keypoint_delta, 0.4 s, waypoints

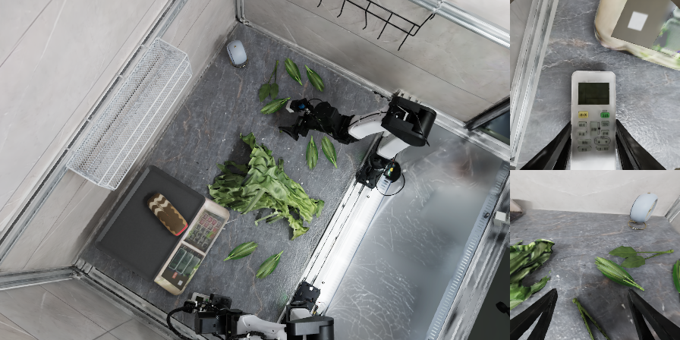R 119 1236 474, -82 46 35, 40 1 92, 96. L -147 1278 -191, -39 92 11, 25 -1 97, 54. Camera 1312, 0 98 22, 100 0 0

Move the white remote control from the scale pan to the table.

R500500500 L500515498487494497489494511
